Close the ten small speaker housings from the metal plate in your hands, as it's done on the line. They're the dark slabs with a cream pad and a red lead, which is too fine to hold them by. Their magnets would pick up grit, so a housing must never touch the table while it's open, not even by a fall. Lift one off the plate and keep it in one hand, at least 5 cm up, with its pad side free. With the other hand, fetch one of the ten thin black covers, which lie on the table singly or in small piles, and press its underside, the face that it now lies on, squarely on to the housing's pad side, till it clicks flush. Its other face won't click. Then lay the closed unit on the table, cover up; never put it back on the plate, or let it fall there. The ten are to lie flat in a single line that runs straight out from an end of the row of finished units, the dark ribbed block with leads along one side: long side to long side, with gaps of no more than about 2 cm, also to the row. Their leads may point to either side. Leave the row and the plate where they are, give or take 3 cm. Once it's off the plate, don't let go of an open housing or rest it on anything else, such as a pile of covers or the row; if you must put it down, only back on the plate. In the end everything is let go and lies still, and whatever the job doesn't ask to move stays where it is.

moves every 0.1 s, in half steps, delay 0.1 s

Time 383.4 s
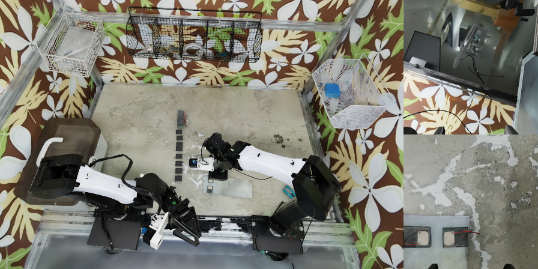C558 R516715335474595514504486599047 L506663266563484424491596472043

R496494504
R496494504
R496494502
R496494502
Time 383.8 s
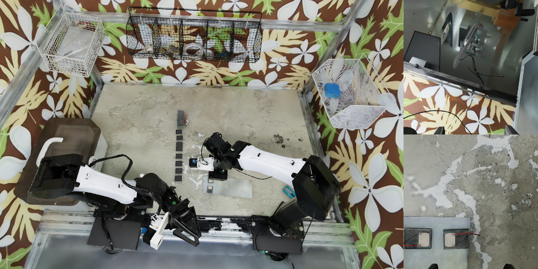C558 R516715335473595514504487599047 L506663266563484424491596472043

R496494502
R496494502
R498496502
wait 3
R492510500498502496492
R486522499496502492492
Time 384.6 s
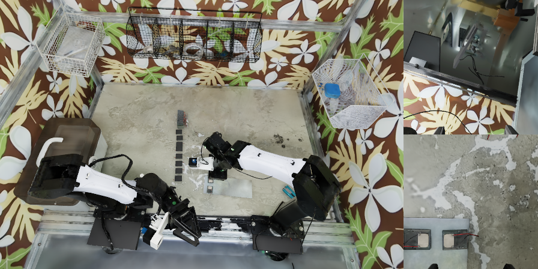C558 R515714335472595514504486599046 L506663266563484424491596472043

R486546497489502487500
R494570490485502479500
R505574486483502477500
R511564485487502479500
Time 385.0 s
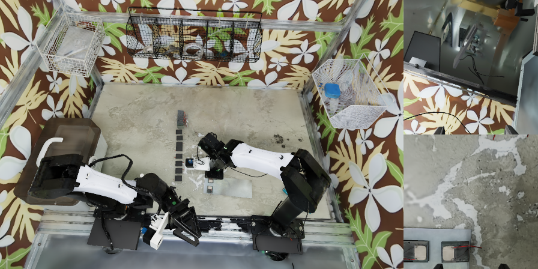C558 R513720335477597509504491600040 L506663266563484424491596472043

R511546487491502484500
R511536489493502486500
R508526492496502490500
R508520494498502492500
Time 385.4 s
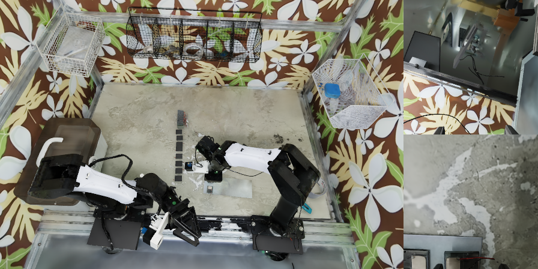C558 R514726334483598504504496600040 L506663266563484424491596472043

R506516494498502492500
R506514494498502492500
R508514494498502492500
R508514494498500492500
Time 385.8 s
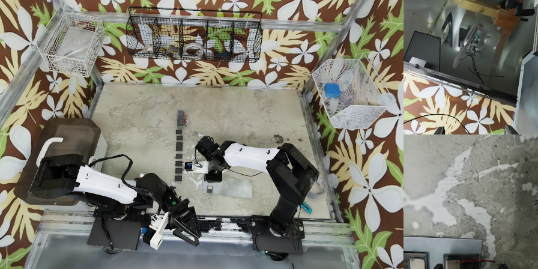C558 R514727334483599504504497600040 L506663266563484424491596472043

R508512494498500494500
R506508496
R504504496
R504504496
